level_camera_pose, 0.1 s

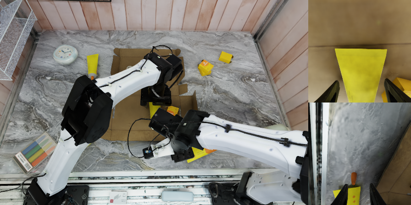R 95 658 150, -2 100 2, -27 -2 96, 34. L 26 680 335, 0 100 -3, 100 0 0, 70. Camera 702, 3 89 45, 100 -3 0
R524664288498600502473498596034 L507670334500600497600500500070

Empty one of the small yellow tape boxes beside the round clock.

R527658287497600502479498598034
